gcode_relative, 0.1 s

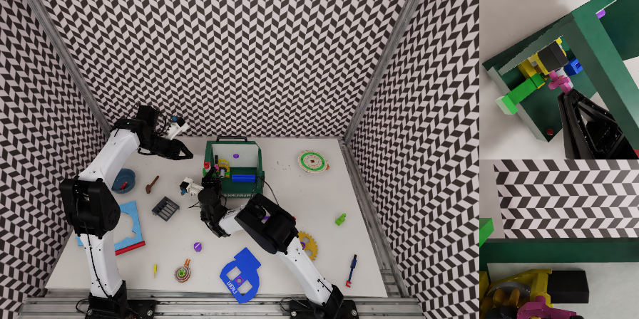R 452 48 120, 100 -2 0, 0 -1 100, 10. L 457 133 207, 19 -70 -69, -54 -66 52, 20. Camera -109 -52 870, 64 0 -77, 0 -100 0

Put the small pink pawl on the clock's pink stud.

T1 G91 G1 X0.7 Y-0.5 Z0.4 A0.0 B0.0 C0.0 S0.0
T2 G91 G1 X0.0 Y0.0 Z0.0 A0.0 B0.0 C0.0 S19.7
